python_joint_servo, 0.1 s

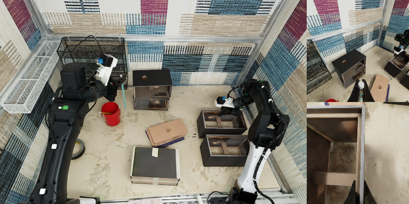R joints -18 125 116 -85 -34 -107, 418 -341 128, 10 55 -83, 100 -6 8, 9. L joints -7 77 98 -37 36 11, 362 160 444, 69 -68 -24, -70 -71 0, 4. Camera -118 92 888, 64 -7 -77, -7 -100 3
right.servo_j([-0.313, 2.184, 2.032, -1.490, -0.588, -1.872])
right.gripper.move(0.009)
left.servo_j([-0.129, 1.349, 1.704, -0.648, 0.629, 0.185])
left.gripper.move(0.004)

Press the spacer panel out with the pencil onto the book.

right.servo_j([-0.315, 2.205, 2.031, -1.551, -0.587, -1.874])
right.gripper.move(0.000)
left.gripper.move(0.000)
